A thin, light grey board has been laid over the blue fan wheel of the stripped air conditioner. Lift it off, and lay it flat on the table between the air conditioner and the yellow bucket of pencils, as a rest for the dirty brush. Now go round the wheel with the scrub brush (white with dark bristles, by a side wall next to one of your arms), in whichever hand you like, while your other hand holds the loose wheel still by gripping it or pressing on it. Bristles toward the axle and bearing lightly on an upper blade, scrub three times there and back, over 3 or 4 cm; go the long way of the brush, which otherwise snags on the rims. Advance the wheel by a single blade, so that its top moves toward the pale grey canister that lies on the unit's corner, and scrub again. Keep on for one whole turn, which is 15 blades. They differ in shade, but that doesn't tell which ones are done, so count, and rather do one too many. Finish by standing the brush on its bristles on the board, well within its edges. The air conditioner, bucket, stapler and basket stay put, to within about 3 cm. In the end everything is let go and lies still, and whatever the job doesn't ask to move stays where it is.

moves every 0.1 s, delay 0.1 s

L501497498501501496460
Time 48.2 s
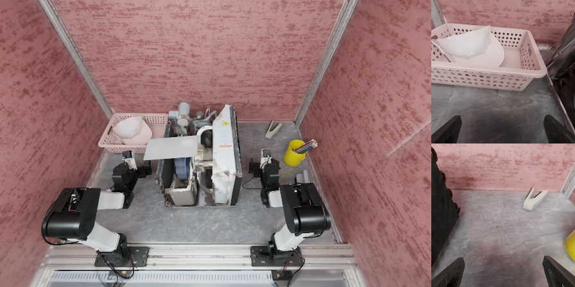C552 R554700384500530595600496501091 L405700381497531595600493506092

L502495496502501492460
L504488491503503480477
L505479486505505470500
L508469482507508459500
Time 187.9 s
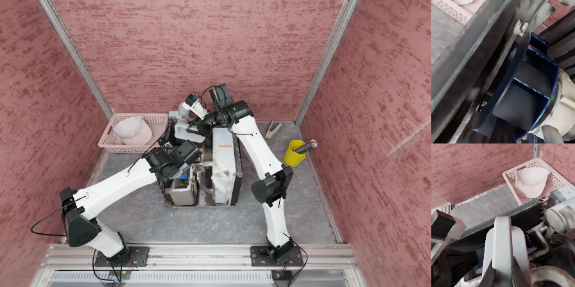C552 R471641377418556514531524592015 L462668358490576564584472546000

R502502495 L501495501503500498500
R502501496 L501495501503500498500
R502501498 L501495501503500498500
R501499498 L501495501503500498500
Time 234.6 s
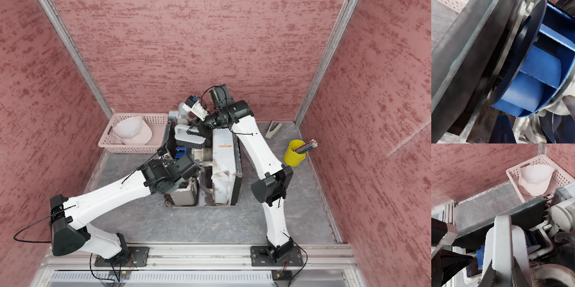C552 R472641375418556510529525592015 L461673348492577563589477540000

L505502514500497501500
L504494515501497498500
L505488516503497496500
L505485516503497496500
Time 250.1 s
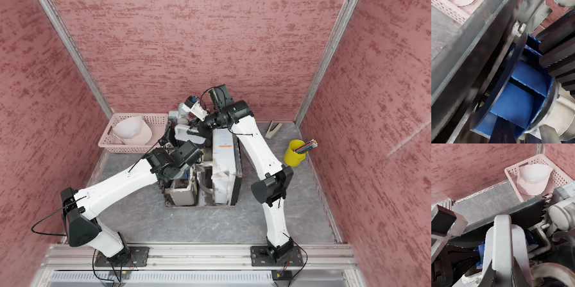C552 R472641375419558512530522593015 L463668358490575565584471546000

L499497501
L499497501
L499498500
L499499499
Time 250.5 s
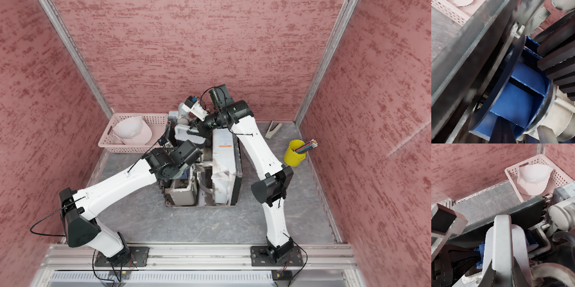C552 R472641375419557512529523593015 L463667358491575566584470546000

L499499499
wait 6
R500499500499500500490 L499497497500500499500
R499499499498500500490 L499495495501501499500
L499492492501502498500
L500491489501502498500
L502493487501503498500
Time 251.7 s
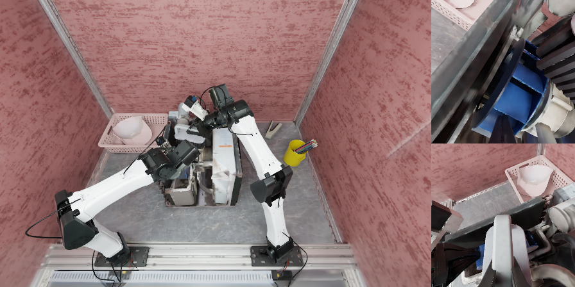C552 R472641375419557511529523593015 L462664357493574567583467545000

L502496486501503499500
L503507481499505501500
L504515478497506503500
L504528478495506507500
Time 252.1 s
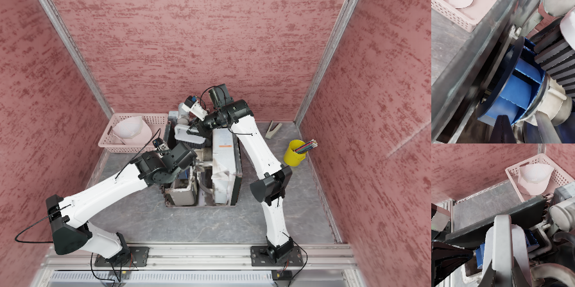C552 R472641375419558511529523593015 L461664353495573568584467542000

L505536479493506510500
L504531490494503508500
L504521500496500506500
L505514508497498504500
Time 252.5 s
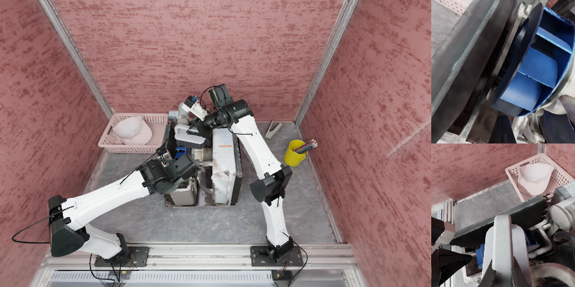C552 R472641375419558511529524593015 L461672348493577564589475539000

L505513510497498504500
L505504513499497501500
L504496514501497499500
L505488514502497496500
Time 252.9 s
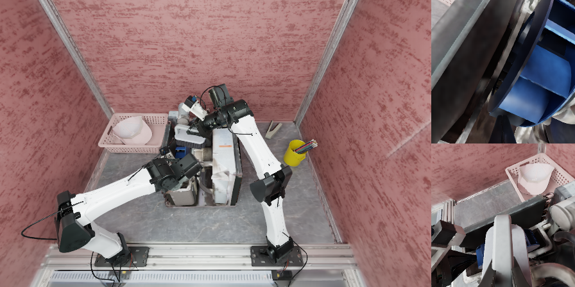C552 R472641375419558511529524593015 L461674351490577562588478542000

L505485515503497496500
L505485516503496496500
L505486518503496496500
L505494517501496498500
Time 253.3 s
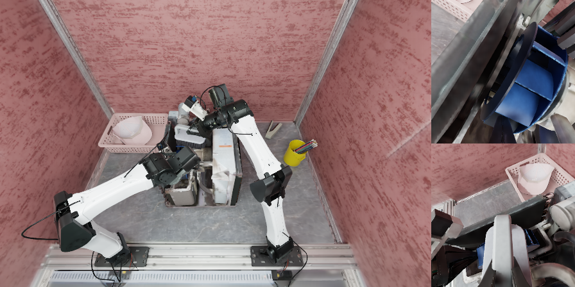C552 R472641375419558511529524593015 L462669354491576565586472544000

L504501516500496500500
L504507513499497502500
L504511510498498503500
L503510507498498502500
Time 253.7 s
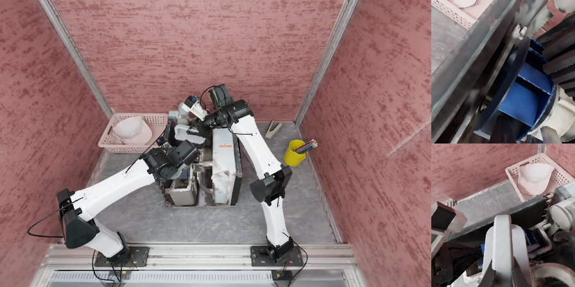C552 R472641375419558511529524593015 L462667358490575566584470546000

L503510506498499502500
L503509506
L503509506
L503509506
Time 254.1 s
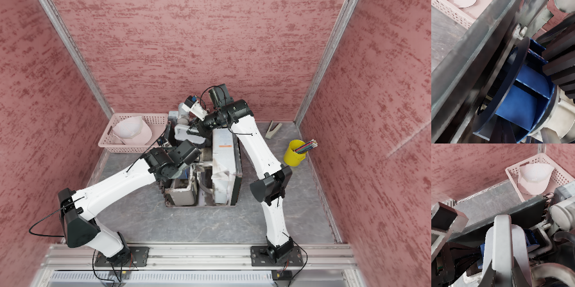C552 R472641375419558511529524593015 L462667358490575565584471546000

L503509506
L503510505
L503510504
L503510504
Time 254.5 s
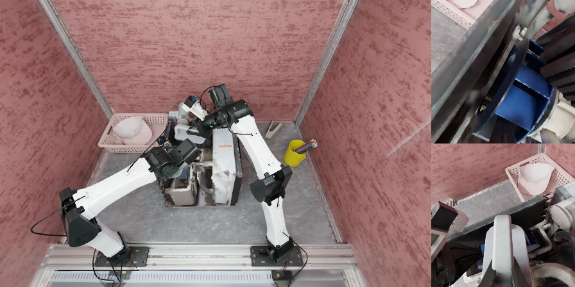C552 R472641375419558511529524593015 L462667359489575565584472547000

L503510504
L503510504
L503510504
L503510504
R500508499 L503510504
R500516498502500500490 L503510504
R501520496 L503510504
R502508496505500501490 L503510504
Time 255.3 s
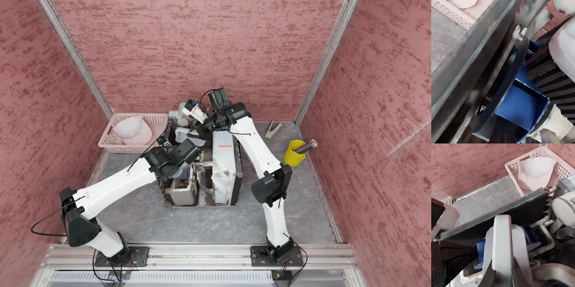C552 R471646376419558510529525592015 L462667359489575565584471547000

R493506498 L503511503
R483506502 L503511503
R474506505 L503511503
R470506508 L503511503
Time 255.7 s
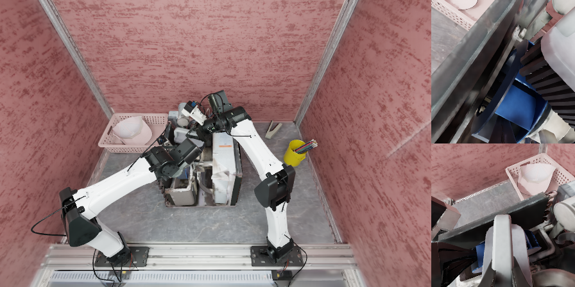C552 R467646376418556511527522594015 L462667359489575565584471547000

R490506504499502497490 L503511503
R513504498498503497490 L503511503
R529504492498503497490 L503511502
R537504488497503496490 L503511502
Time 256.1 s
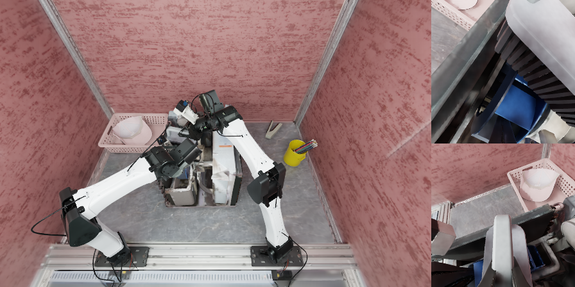C552 R463647377417554510526521594015 L462667359489575565584471547000

R521505492497503496490 L503511502
R500506498498502496490 L503511502
R483506502499500497490 L503511502
R474506505 L503511503
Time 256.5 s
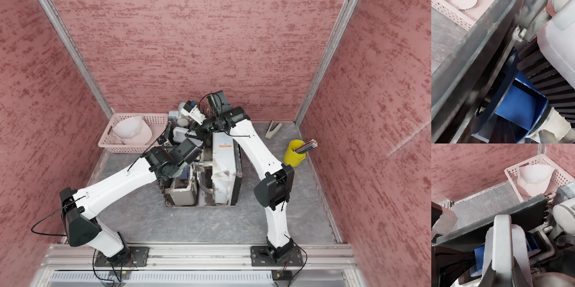C552 R468647376418555512528523593015 L462667359489575565584471547000

R490506501499501497490 L503511502
R511506495498502496490 L503511502
R529504491498503496490 L503511502
R537504487498503496490 L503511502
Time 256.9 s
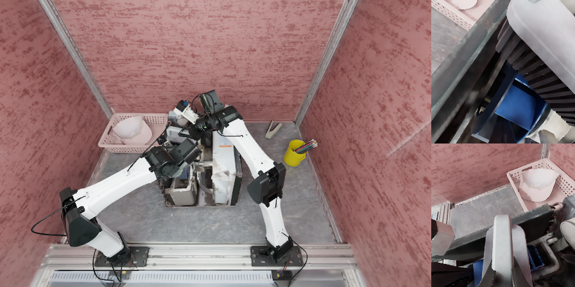C552 R464647377417554511526522594015 L462667359489575565584471547000

R522505492497502496490 L503511502
R501506498498501496490 L503511502
R482506502499500497490 L503511502
R474506505 L503511502
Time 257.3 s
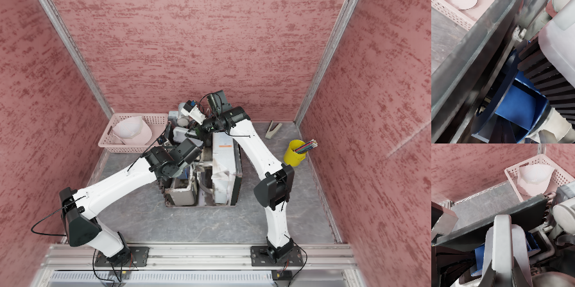C552 R468646377418555512529523593015 L462667359489575565584471547000

R490507500499501497490 L503511502
R511505496498502497490 L503511502
R528504491498503496490 L503511502
R537503487498503496490 L503511502
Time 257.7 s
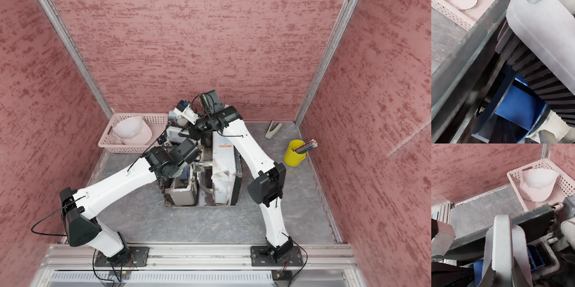C552 R463647377417554511526522594015 L462667359489575566584471547000

R531492491498502496490 L503511502
R521481496498501496490 L503511502
R510482497 L503508501
R506492496 L504505499499501499500
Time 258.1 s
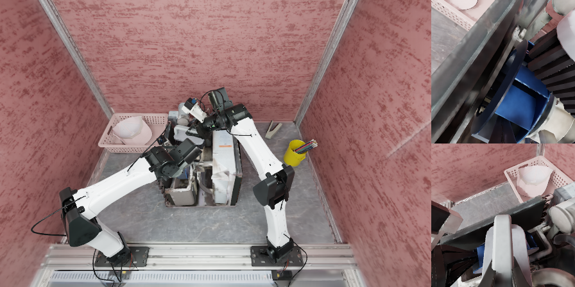C552 R470639377417554514529520594015 L462667359489575566584471547000

R507510493495500496490 L504503497
R506512496496500496490 L504500496500501498500
R504509498498500497490 L504500496
R504507498 L504501496
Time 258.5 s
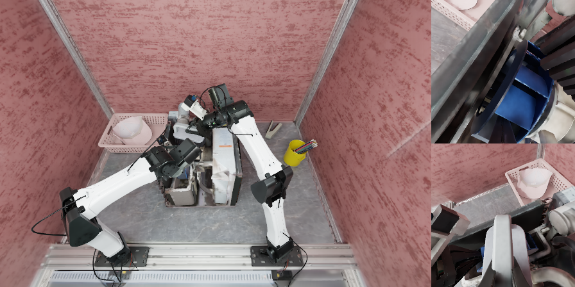C552 R471640376418556512529522593015 L462667359489575565584471547000

R504507499 L504501496
R503505500 L504501496
R503501500 L504501496
R502497500 L504501496
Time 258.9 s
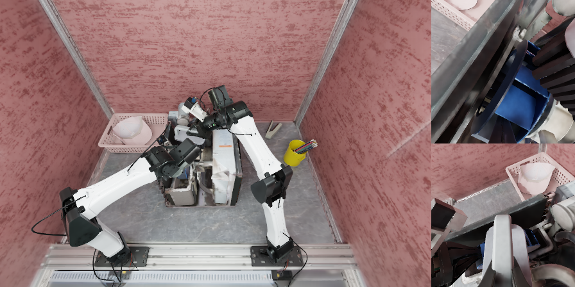C552 R471643375419558510529524593015 L462667359489575565584471547000

R501496500 L503501496
R501496500 L502501497
R501496500 L502501498
R501496500 L501500498
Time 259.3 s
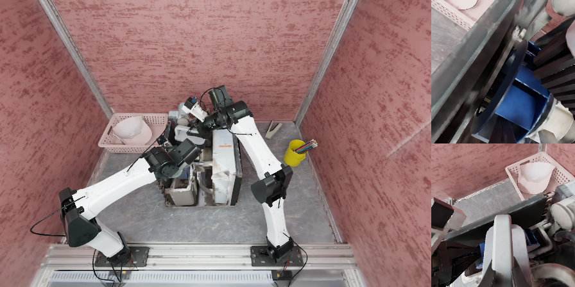C552 R471643375419558510529524593015 L462667359489574566583471547000

R501496500
R501496500
R500496499
R500496499
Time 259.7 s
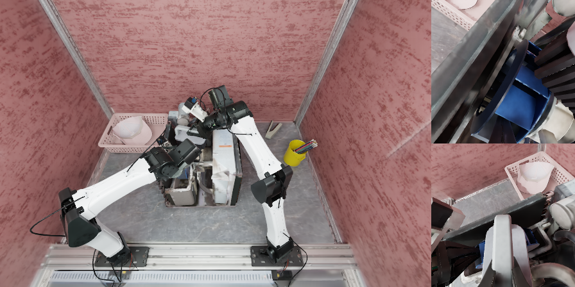C552 R472643375419558511529523593015 L462667359490575566583470547000

R500496499 L501498497500501499500
R500496499 L501495494501502499500
R500493498501500502490 L501491492502503498500
R500489497501500503490 L500487491503503497500
R500481495502501506490 L498483490504503497500
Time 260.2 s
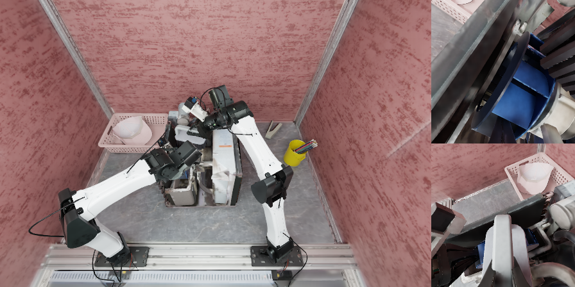C552 R472641375419558512529522593015 L463668357492576565584470545000

R499474493502502508490 L497481490505502497500
R499465491502503511490 L496481490504501498500
R499457491503503513490 L495482492503500500500
R507456494505505512490 L492478488502498502500
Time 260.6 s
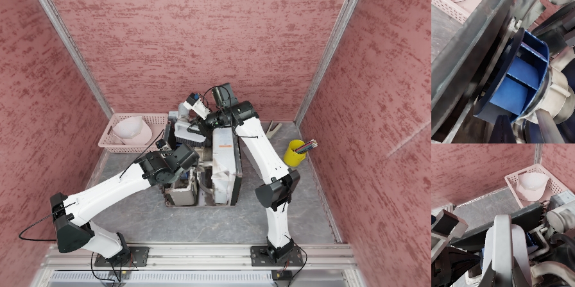C552 R473634373416552516531520593015 L463665354496575566584467542000

R514457498506508510490 L490472483501497503500
R531464506509514505490 L484464479501497503500
R544469514511519501490 L475462478501496505500
R556480521512523496490 L461466482502495506500
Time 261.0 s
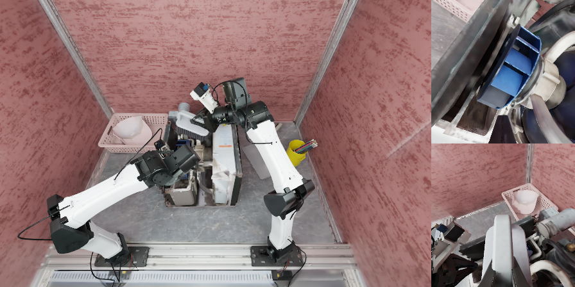C552 R480620371414543528537514592015 L464660348497577564584467542000

R562487526512526494490 L451466484503495506500
R565499529510527491490 L441467489504496505500
R566506531509527490490 L438467492504497504500
R567511532509526490490 L439473496503498505500
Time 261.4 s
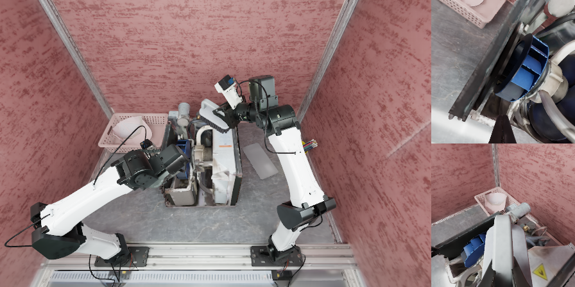C552 R501614376427542554560501580015 L454652343495577564583468545000

R567514532508525490490 L446480495502500506500
R566517532507524491490 L462488495500502507500
R564518532507523491490 L473492496499502507500
R558528530505520493490 L484495498499502506500
